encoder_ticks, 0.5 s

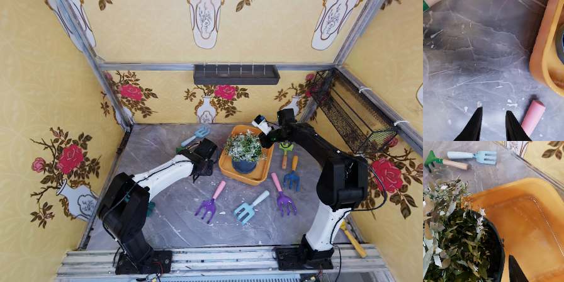R joints 5 112 92 -39 -31 -34, 476 -181 158, 41 55 -73, 75 -66 -7, 30. L joints -36 101 73 -37 -10 -30, 348 80 101, 41 -10 -91, -9 -99 7, 24. Camera -60 56 796, 64 -2 -77, -2 -100 0
2102,3328,3099,1609,1693,1661,30,1637,3200,2878,1623,1937,1709,24

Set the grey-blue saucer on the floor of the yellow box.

2017,3329,3237,1418,1661,1562,30,1637,3200,2878,1623,1937,1709,24
